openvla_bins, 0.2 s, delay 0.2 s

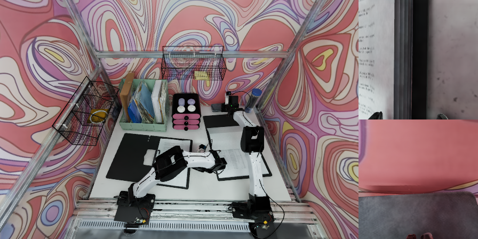R 355 -110 1149, -1 -27 96, 100 -3 0, 2. L 70 261 901, -45 12 89, 82 44 36, 43. Camera 891, -2 -63 -77

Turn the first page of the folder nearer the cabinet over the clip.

128 131 131 128 128 128 3 128 128 128 128 128 128 118
